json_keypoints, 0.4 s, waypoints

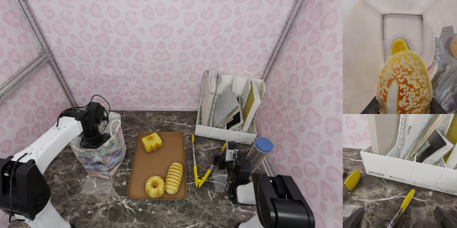R 375 -322 97, 97 1 -25, 3 -100 7, 93. L 347 258 150, 17 3 -98, -12 -99 -5, 53. Camera -91 -45 810, 71 -1 -71, 0 -100 2
{"right": {"points": [258.8, -323.3, 126.9, 373.2, -265.9, 92.6, 376.7, -378.1, 101.0]}, "left": {"points": [326.6, 254.7, 268.3, 342.7, 222.0, 148.3, 351.7, 294.4, 152.0]}}

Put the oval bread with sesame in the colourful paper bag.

{"right": {"points": [258.9, -323.3, 127.0, 373.3, -265.9, 92.8, 376.7, -378.1, 101.2]}, "left": {"points": [333.6, 250.6, 193.8, 348.7, 215.6, 78.9, 354.0, 246.9, 74.5]}}
